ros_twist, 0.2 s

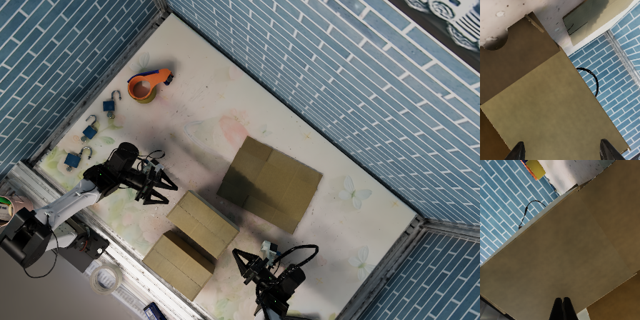R 289 -139 117, 7 99 -14, -61 -7 -79, 0. L 301 138 125, 21 -92 -34, 83 -1 55, 59. Camera 445 -27 1355, 6 5 -100, 62 -79 0

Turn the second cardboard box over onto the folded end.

right_twist: {linear: {x: 0.001, y: 0.002, z: 0.003}, angular: {x: 0.00, y: 0.00, z: 0.00}}
right_gripper: {position: 0.000}
left_twist: {linear: {x: 0.001, y: 0.000, z: -0.001}, angular: {x: -0.03, y: -0.01, z: 0.01}}
left_gripper: {position: 0.060}
